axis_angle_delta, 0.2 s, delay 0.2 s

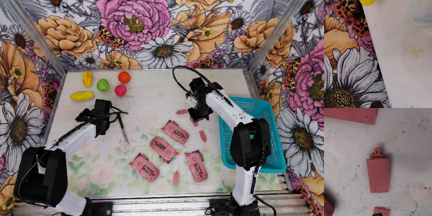R 389 -187 62, -1 -1 -100, 40 -91 0, 0. L 386 370 105, 41 76 -51, -28 -42 -86, 0. Camera 31 6 843, 48 -2 -88, -3 -100 1

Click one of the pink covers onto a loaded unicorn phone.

right position: 0.0 0.0 0.0
left position: 0.4 0.1 0.5; rotation: -0.01 -1.00 -0.08 0.7
